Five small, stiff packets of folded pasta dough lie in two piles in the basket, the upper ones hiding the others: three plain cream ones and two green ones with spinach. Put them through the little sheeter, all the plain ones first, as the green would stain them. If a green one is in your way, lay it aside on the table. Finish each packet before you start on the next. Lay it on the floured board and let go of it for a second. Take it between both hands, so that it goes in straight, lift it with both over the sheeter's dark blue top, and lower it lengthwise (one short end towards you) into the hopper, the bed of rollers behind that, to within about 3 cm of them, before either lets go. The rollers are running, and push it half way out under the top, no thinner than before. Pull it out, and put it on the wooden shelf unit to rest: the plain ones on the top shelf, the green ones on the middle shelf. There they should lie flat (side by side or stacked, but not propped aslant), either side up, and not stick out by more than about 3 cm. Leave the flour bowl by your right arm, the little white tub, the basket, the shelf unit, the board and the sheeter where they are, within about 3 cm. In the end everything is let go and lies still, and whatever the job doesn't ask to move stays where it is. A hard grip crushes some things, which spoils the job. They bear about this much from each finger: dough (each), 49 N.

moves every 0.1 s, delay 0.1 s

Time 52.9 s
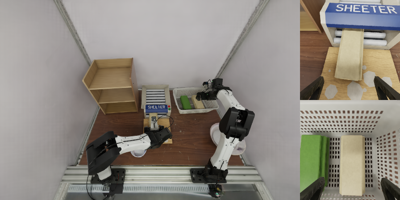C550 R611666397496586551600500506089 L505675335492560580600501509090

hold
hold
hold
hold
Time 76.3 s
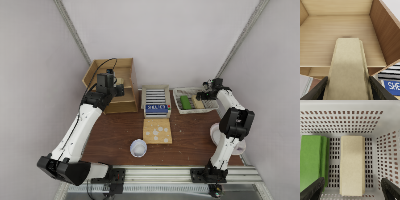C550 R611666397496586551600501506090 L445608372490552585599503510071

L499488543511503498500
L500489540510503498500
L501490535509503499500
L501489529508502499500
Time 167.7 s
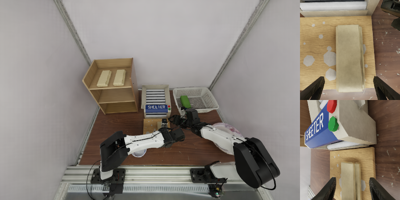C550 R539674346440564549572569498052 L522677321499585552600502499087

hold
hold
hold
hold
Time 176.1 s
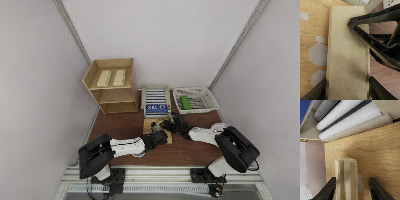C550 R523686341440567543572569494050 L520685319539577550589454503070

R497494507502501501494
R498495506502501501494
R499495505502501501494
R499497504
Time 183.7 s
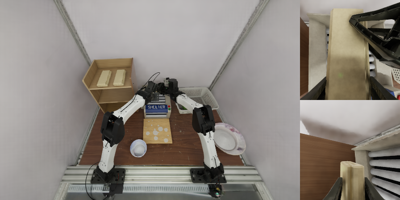C550 R507650417426528561542590509031 L503654394514573567599488492070

R494526518503498504500 L501532515498503500500
R497520512503499503500 L504526509499503499500
R498518508505499503500 L506525505500503499500
R499515506506498502500 L506524503
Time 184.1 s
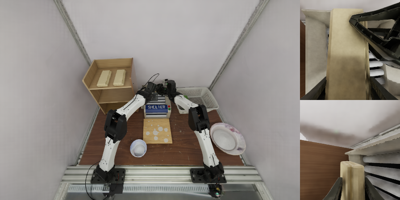C550 R506658420425528560540591507031 L501661397513574566599489492070

R499516505506498502500 L506524502
R498515503505498502500 L505523501
R498514503505498502500 L505521500
R498513503505498502500 L504520500
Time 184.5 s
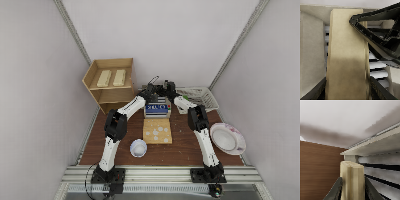C550 R506661421425528561540591508031 L502665397514573567599489492070

R498513503505498502500 L504521500
R498512502505498502500 L504520500
R498513502505498502500 L504520499
R498514502505498502500 L504521499
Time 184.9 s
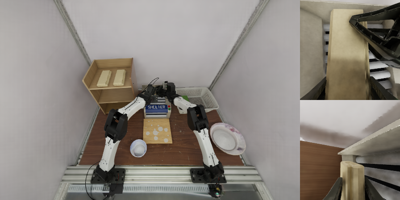C550 R506663421426528561540591508031 L502667397514573567599489491070

R498513502505498502500 L504520500
R498511502505498502500 L504518500
R498508502505498502500 L504516500
R497507503505498502500 L504515500
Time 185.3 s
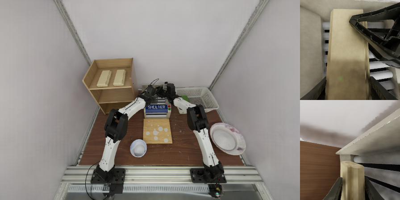C550 R506665421426527561540591508031 L502669397514573567599489491070

R497507503505498502500 L504514500
R497507502505498502500 L504514500
R498505502504498501500 L504512499498501498500
R498500501504498501500 L504507499
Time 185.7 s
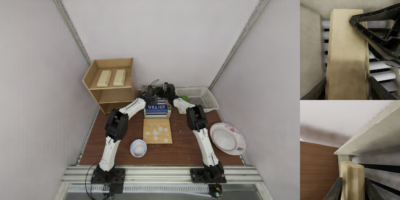C550 R506668421425527561539592508031 L501672398513573567599490491070

R498494501505498501500 L504502499
R498491500505498501500 L504499498
R498492500504499500500 L503499498
R498493499503499500500 L502500498
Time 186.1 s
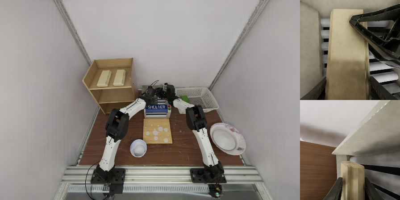C550 R506668421425525561539592510031 L502672398514573567599489491070

R499494500 L501501497
R500495500 L501501497
R500495500 L501501497
R499495500 L500501497
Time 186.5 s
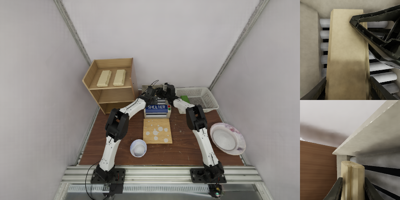C550 R506668421425525561539591511030 L502672398515573567599488491070

R500495500 L500501497
R500495501 L500501497
R500495501 L500501498
R500495500 L500501498
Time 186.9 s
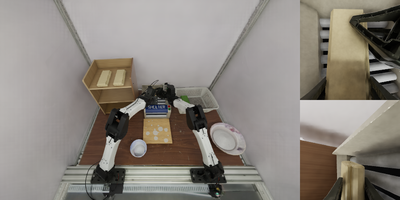C550 R507668421425525561539591511030 L502672398515573567599488491070

R500495500 L499501498
R500495500 L499501498
R500496501 L499501498
R500496500 L500501498
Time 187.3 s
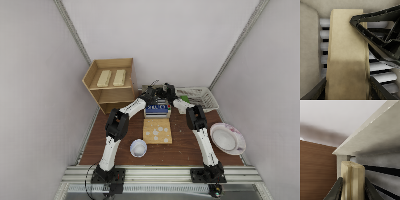C550 R507668421425525561539591511030 L502672398515573567599488491070

R500495501 L500501498
R500496500 L499501498
R500496500 L499501498
R500496500 L499501498
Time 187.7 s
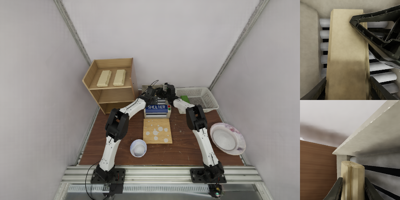C550 R507668421425525561539591511030 L502672398515573567599488491070

R500496500 L499501498
R500496500 L499501498
R500496500 L500501498
R500496501 L500501498
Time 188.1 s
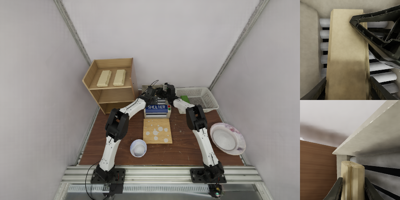C550 R506668421425525561539591511030 L502672398515573567599488491070

R500496501
R500496501
R500496501
R500496501
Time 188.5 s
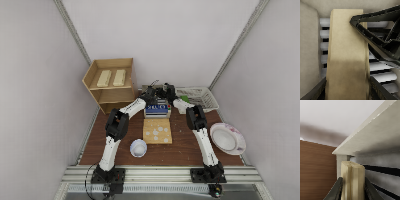C550 R506668421425525561539591511030 L502672398515573567599488491070

R500496501
R500496501
R500496501
R500496501
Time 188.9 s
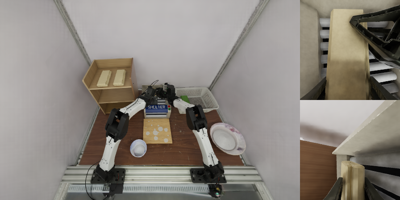C550 R506668421425525561539591511030 L502672398515573567599488491070

R500496501
R500496501
R500496501
R500496501
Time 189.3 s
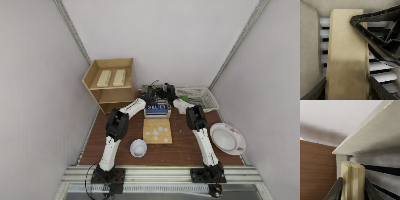C550 R506669421424525560539591511030 L502672398515573567599488491070

R500496501
R500496501
R500496501
R500496501
R500496501
R500496501
R500496501
R500497501
R500497501
R500496501
R500497501
R500497501
R500497501
R500498501
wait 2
R501499500500500500514
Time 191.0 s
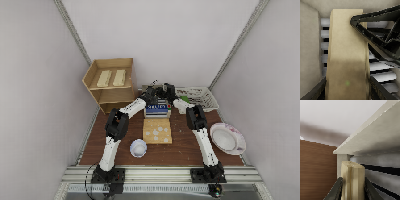C550 R506668421424525560539592511030 L502672398514573567599488492070

R501499500500500500508
R504498500
R507497500 L500498503
R513494499 L500498503501499498516
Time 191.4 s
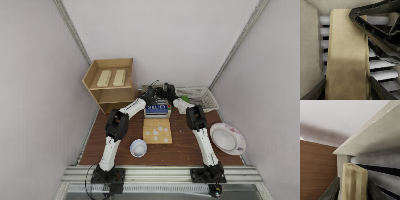C550 R506668421424525560539591511039 L502673397514574566599490491070

R519491499 L501499503501499498516
R525486497499499498500 L500498503501499498511
R528487494497499496500 L496499505501498499500
R527490489494499492500 L495494505501497499506
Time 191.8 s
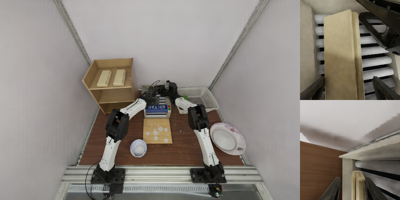C550 R512656424425519564539590519039 L504672396516574565599489488085

R525503484489498487500 L497490504501497499505
R527524480482498481500 L497480502
R531538478478499478500 L496475499
R538547476477500475500 L495470492
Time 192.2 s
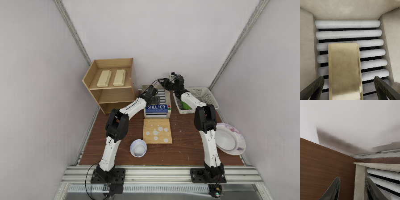C550 R520640422428522565548584525039 L504667397517573567599488488089

R543551474478500474500 L494467487499497501500
R546555473478501473500 L493474478500496502500
R547558472479501473500 L494482472500495503500
R547559470478501473500 L494496463500494504500
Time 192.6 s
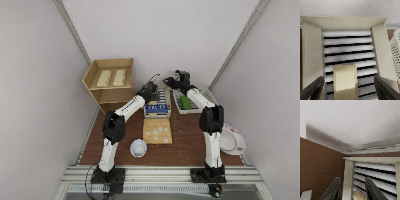C550 R532640418436539566565573521039 L504654393518570569598487488089

R547558468479501473500 L493508458500492505500
R547557467479501473540 L491515458501491506500
R548554466479501473540 L492512461503490505500
R548553465479501474533 L492507464505490504500
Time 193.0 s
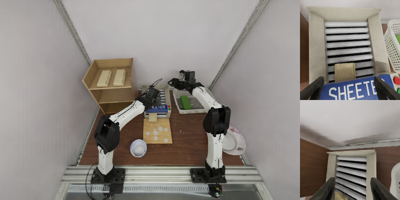C550 R545642415449554566581556516077 L505655377513571569599491490089

R549552464479502474513 L492504464506489503500
R549551463479502475507 L491505464507489503500
R549551462479502475500 L491507464506488504500
R548555461479502475500 L491513465506488504500
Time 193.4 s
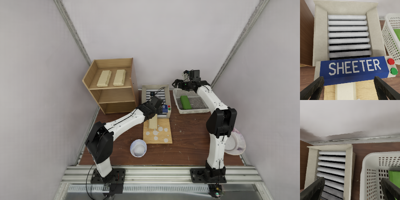C550 R558643411464566567592537513089 L506654363509567574600494493089

R535556464479501482500 L490513479504489503500
R535562463478501482500 L488517478504490504500
R536566463478501483500 L490521477505490504500
R529563466478502486500 L488519482504491504500
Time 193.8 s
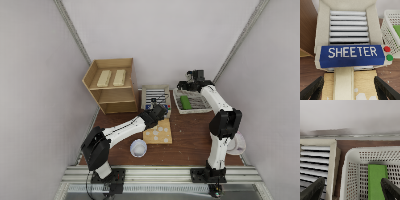C550 R568646407477572566597520511089 L506657354504564577600496498089

R532562465479502486500 L492522479504491504500
R529559467480502487500 L493525481505491503500
R528561466480502488500 L491530479505490504500
R524556470482502490500 L491528483504491504500
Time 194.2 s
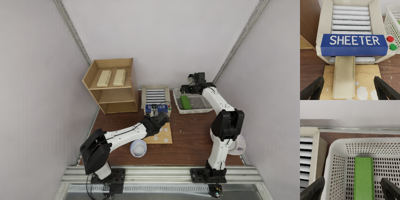C550 R576652404488577563599508509089 L507663346501562578600498501089

R519552472483502492500 L492524488504491503500
R515548473484502494500 L491524492504492504500
R512545474484502496500 L489527492502492505500
R511544474484502497500 L488529493501493506500
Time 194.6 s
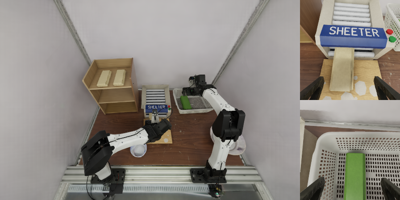C550 R580655403493578562600502509089 L508665342500559581600495504089

R510544474484502498500 L489528494501494507500
R508543473483502498500 L488527495500494507500
R506543473483502499500 L488527495500495507500
R505542474483502500500 L489527495500495507500
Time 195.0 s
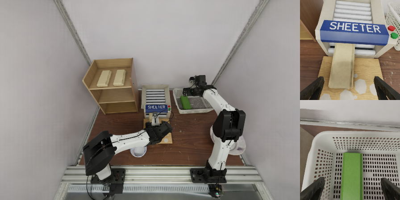C550 R581656403495578563600500508089 L509667340499558581600495505089

R504542474483502500500 L488528494500495508500
R504542474483502500500 L488526495500495508500
R504539475484502500500 L487524497500495508500
R503532478486502500500 L486521499500495507500
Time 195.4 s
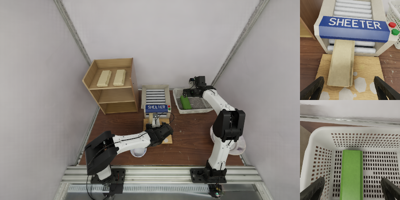C550 R582660400496581558600500508089 L509669339498558582600495506089

R502523484490501500500 L486521499500496507500
R501515490493501501500 L487521499499496508500
R500511494495501501500 L486521499499496508500
R500507498 L489517499499497507500
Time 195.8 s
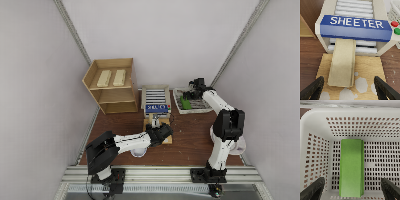C550 R583664396496585552600500507089 L508671339495557582600497508089

R499505500 L490510498499498505500
R499504502 L494504499500499503500
R499502503 L497501500
R499499503
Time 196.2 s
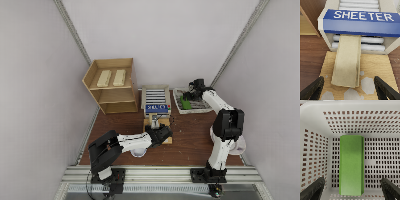C550 R583666396496587550600501506089 L506674339492557582600501510089

R499497503
R499495503
R499496503
R499496502
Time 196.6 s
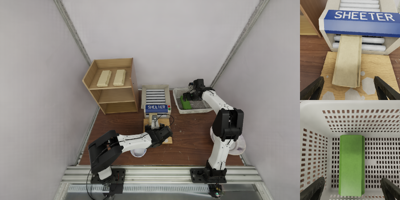C550 R583666396496587550600501506089 L506674339491557582600501510089

R500498501
hold
hold
hold
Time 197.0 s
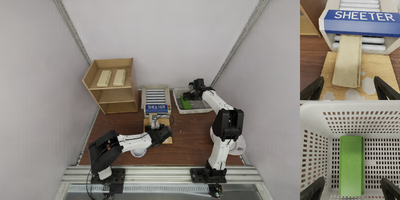C550 R583666396496586550600501506089 L506674339491557582600501510089

hold
hold
hold
hold
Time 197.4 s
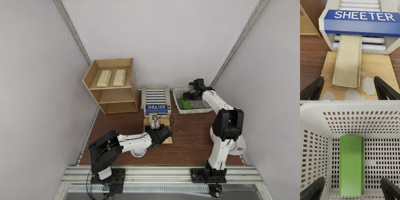C550 R583666396496586550600501506089 L506674339491557582600501510089

hold
hold
hold
hold
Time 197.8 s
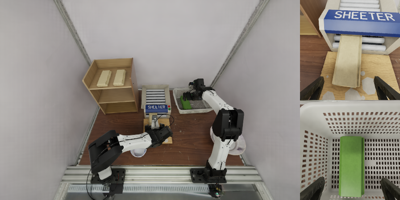C550 R583666396496586550600501506089 L506674339491557582600501510089

hold
hold
hold
hold
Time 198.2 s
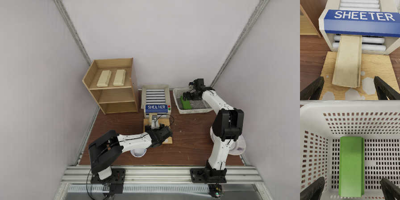C550 R583666396496586551600501506089 L506674339491557582600501510089

hold
hold
hold
hold
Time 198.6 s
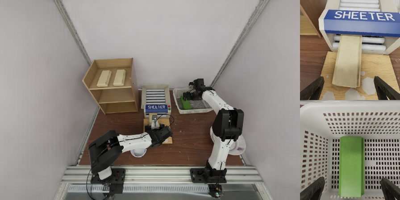C550 R583666396496586551600501506089 L506674339491557582600501510089

hold
hold
hold
hold
